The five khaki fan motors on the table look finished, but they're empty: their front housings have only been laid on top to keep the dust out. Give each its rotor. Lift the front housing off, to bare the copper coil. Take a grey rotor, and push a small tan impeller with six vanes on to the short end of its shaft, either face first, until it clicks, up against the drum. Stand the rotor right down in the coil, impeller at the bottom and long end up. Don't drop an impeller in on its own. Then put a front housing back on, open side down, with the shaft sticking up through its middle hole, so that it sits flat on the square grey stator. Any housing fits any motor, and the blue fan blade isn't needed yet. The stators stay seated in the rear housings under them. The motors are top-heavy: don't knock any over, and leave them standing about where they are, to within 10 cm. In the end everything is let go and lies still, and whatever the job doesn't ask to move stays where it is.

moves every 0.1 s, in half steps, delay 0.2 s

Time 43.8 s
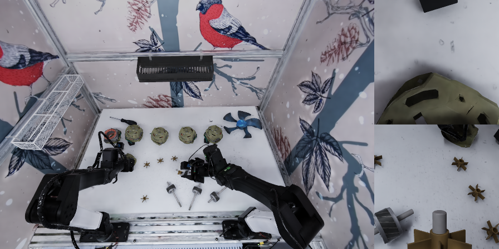C551 R492689334417552520508475597044 L413716363503576565600499496082

L499494502
L499494502
L499496502
L502496501
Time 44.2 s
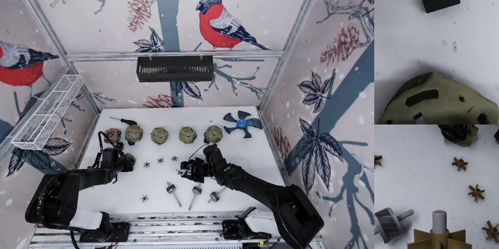C551 R492689334417552520508475597044 L412716363502576565600500497082

L502496501
L502496501
hold
hold
hold
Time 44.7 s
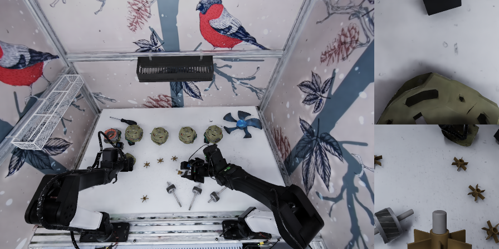C551 R492689334417552520508475597044 L412716363502576565600500497082

hold
R497500498502496497490
R495500496505494494490
R494500498511492486490
R493502499516490477490
R493500502523488467490
R495504506527486460490
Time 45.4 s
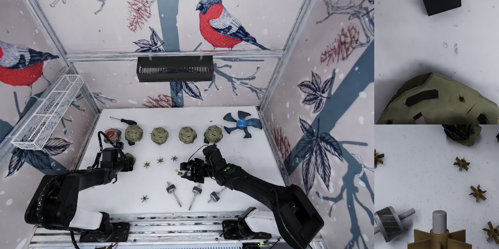C551 R491689333418554519505473596044 L412716363502576565600500497082

R501512506527486453490 L500500500500500500514
R505522504528486448490 L500500500500500500512
R508528503528486445490 L500500500500500500509
R510528503527486443490
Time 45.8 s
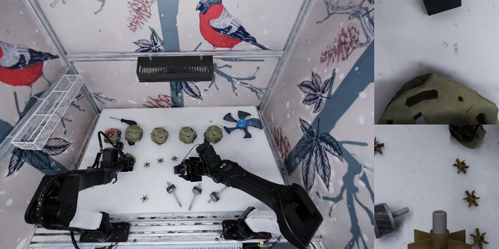C551 R488686333424561521492459591044 L412716363502576565600500497087

R512526507529488444490 L500494500
R514522508530488442490 L500486500
R515522507532488444490 L500466500
R517520508532488444490 L500450500
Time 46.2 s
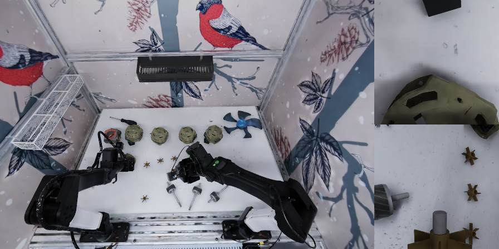C551 R486687333436573525475450583044 L412715363502575566600500497092

R518520509533488442490 L514432498496504499500
R519518512533488442490 L526428490493508499500
R519514515532490444490 L544438476484514500500
R522512515529490447490 L556452465479516501500
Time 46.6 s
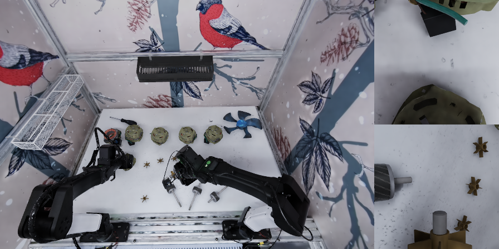C551 R485688332451581532457445572043 L413706364502573568600500496092

R524512514527492453490 L554466461478516503500
R524510514525492456490 L556470458476516504500
R524510511525494456490 L556468458476514504500
R520508510525492456490 L559462460479516504500
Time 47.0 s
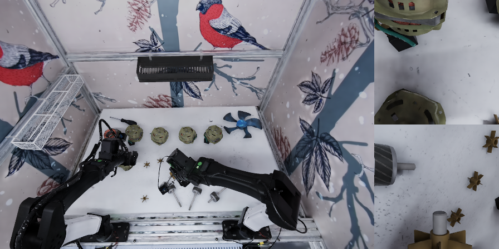C551 R484689332463584539442446561043 L423695362510576564599500485092

R520506510520496462490 L536472470482508504500
R521506512520496462490 L535472469483508505460
R523506513522496459490 L542470467482510506460
R521506512525494456490 L554460467482514506460
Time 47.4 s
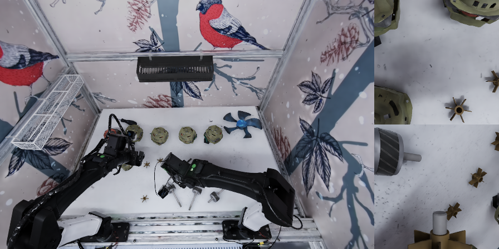C551 R484689332471585545433449554043 L433689358516580558597499475082

R521506512520494462490 L541470474485510503479
R524504511523496462490 L535478474482508506489
R526500513524494460490 L540482468478510508500
R521500512528492455490 L556470468478514508500
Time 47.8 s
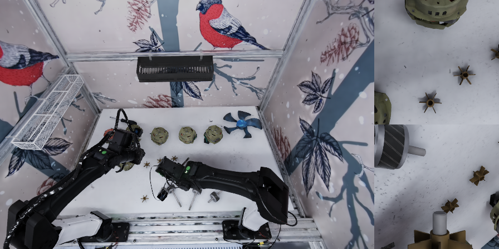C551 R483690332478584550426452547043 L442680354521582553594498466033

R523500513521494461490 L541478474483510505500
R524500514522496459490 L537480473482510506500
R527500514526496457490 L540480468481510508500
R526498513529494454490 L556468468479514507500
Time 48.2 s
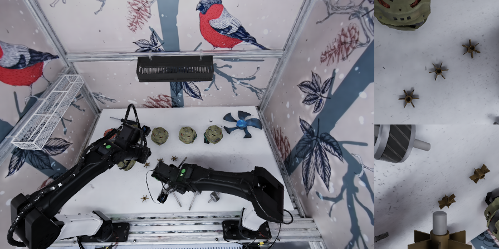C551 R482690332483582555419457540043 L451674351524585547591497458033

R526500513525494459490 L544476473483512505500
R527496514525496459490 L538480471482512506500
R528494517528494455490 L542480467480514510500
R524494514530492452490 L557470466478516508500
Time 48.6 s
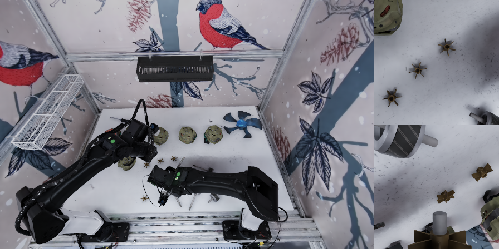C551 R482691332489579561413463533043 L460668348527587541587496451033

R527494514526494457490 L546478470482514506500
R529494515525496459490 L540482468481512508500
R529490515525496459490 L541484464477514510500
R526490515526496457490 L556474465478516508500
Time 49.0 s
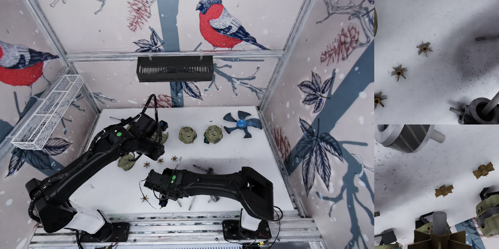C551 R481691332494575566409469527043 L469661345529589535582495443033

R526492513523496462490 L540486468481512508500
R529490512521498463490 L532502469481512508500
R530490514520498465490 L529514472481510511500
R529490512520498465490 L536514477483510509500
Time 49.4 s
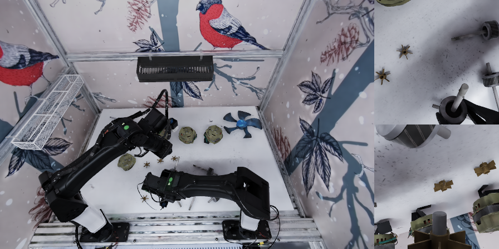C551 R481691333497572569406474522043 L478655342532591528577493437033

R529492512519500466490 L529514482485508509500
R529490512516500470490 L520522485487506507500
R529490512517502472490 L512528491489502507500
R529490512515502474490 L512532494491502505500
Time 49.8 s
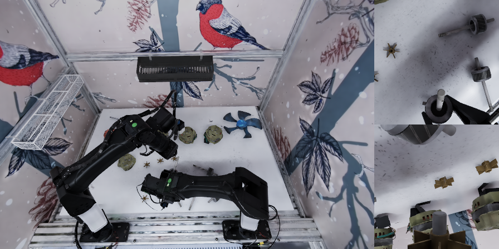C551 R481691333499570571405477521043 L483655340531592522574491434033

R530490511515502474490 L515534494491502505500
R528492510514502476490 L515536497491502505500
R524492509510500480490 L516540500491502505500
R519492508508500486490 L514542501492500504500
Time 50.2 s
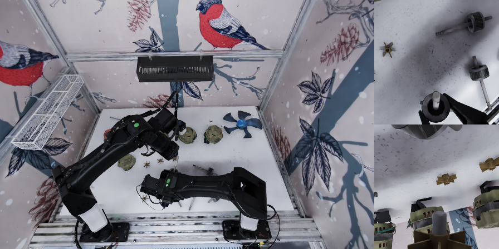C551 R482691333502568573404481520043 L484656339531593521574491433033

R513492506506500492490 L513540500493500505500
R508494503 L510532500493500505500
R503498502 L510522500495500503500
L507520501495500503500
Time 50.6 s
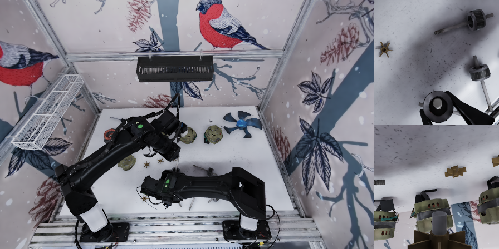C551 R484690334506565576403487519043 L485659339530593520573490433033

L506522499495500503500
L506522499493500505500
L506520499493500505500
L504514498495500503500
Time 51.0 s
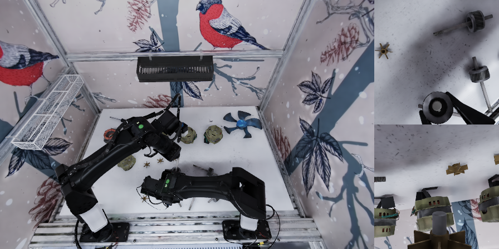C551 R485690334507565576403488519043 L485659340530593520573490433033

L501504496
L498494496
L498494496
L497494498
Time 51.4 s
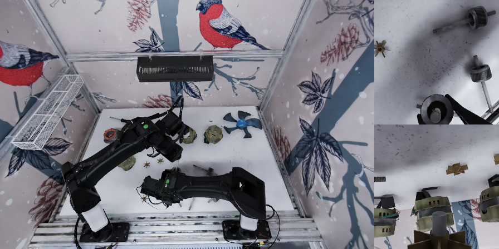C551 R485690334507565576403487519043 L486662340528594517574490433033

L497494498
L497494498
L498494499
L498494499
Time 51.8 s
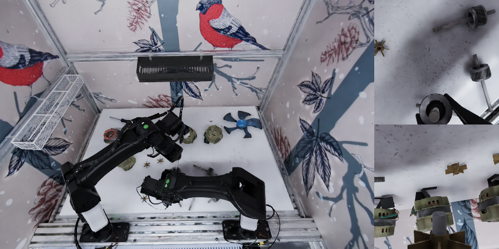C551 R484690334506564576403487519043 L486662340528594517574490433033

L500494500
L500494500
L500494500
L500494500
L500494500
L500494500
L497496500
L497496500
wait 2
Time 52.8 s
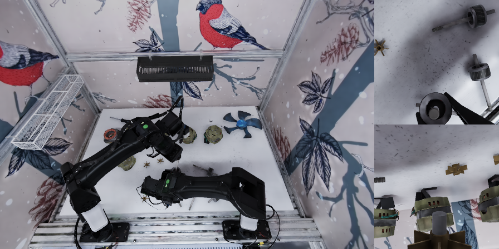C551 R484690334506564576403487519043 L486662339528594517574490433033

hold
hold
L500520503
L500534503497498500500
L502544504
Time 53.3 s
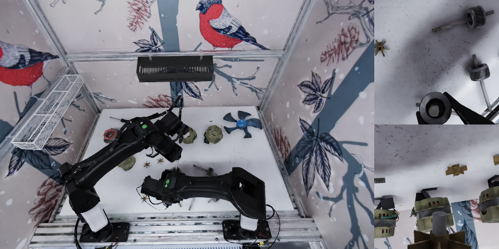C551 R484690334506565576403487519043 L486661339529594517573490433033

L506538505
L512530507
L512522507
L512522507
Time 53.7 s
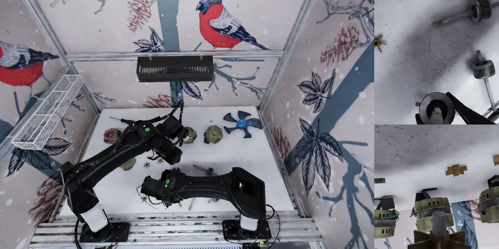C551 R484690334506565576403487519043 L485667339527595515574490433033

L511522506
L511522506
L511522506
L509518505
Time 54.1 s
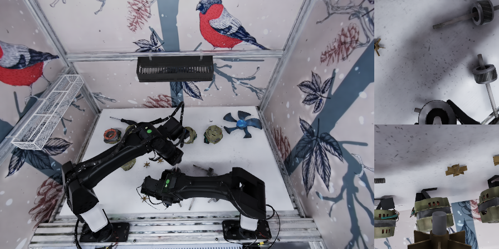C551 R484690334506565576403487519043 L486670339528595516574490433033

L508514503
L505512504
L503510502
L503512502
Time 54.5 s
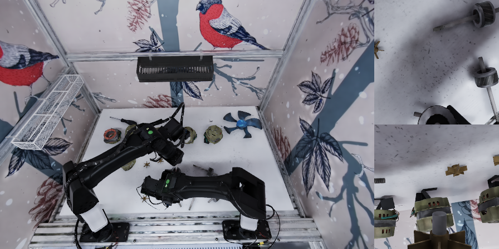C551 R484690334506565576403487519043 L487671340528594517574489434033

L502510501
L502506501
hold
hold
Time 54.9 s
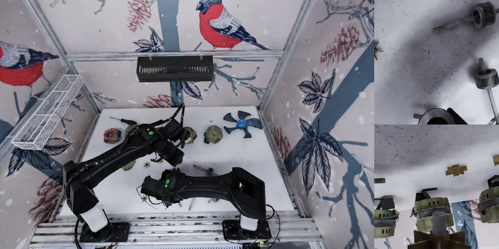C551 R484690334506565576403487519043 L487672340529594517574489434033

hold
hold
L498502499497500500467
L500502500497500500467
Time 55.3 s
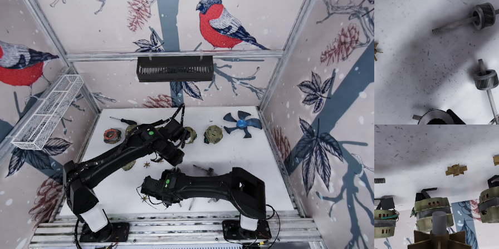C551 R484690334506565576403487519043 L488672340529594517574489434033

L501502498499500502488
L501502498499502502493
L500502500499502502493
L499502502499500502493
